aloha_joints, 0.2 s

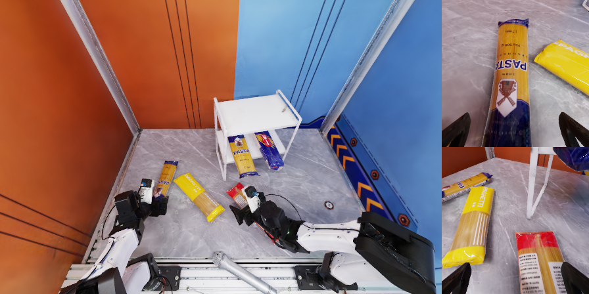R joints 55 85 21 39 15 9, 251 -26 92, 72 56 -41, 60 -80 -3, 96. L joints 20 60 14 5 22 17, 280 341 64, 78 -10 -62, -12 -99 1, 96. Camera -54 57 792, 65 0 -76, 0 -100 -1
[0.347, 1.049, 0.248, 0.085, 0.377, 0.296, 0.99, 0.961, 1.485, 0.366, 0.677, 0.268, 0.163, 0.99]

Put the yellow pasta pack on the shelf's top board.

[0.347, 1.049, 0.248, 0.085, 0.377, 0.296, 0.99, 1.063, 1.584, 0.510, 0.531, 0.351, 0.205, 1.00]
